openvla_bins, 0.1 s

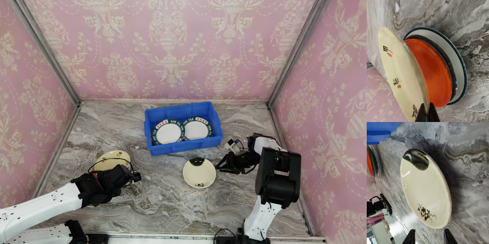R 161 202 884, -76 40 52, 65 49 57, 31. L -288 226 820, -20 -1 98, 18 98 5, 4. Camera 886, -1 -62 -78

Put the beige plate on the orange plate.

128 128 128 128 128 128 81 125 129 130 127 127 126 0
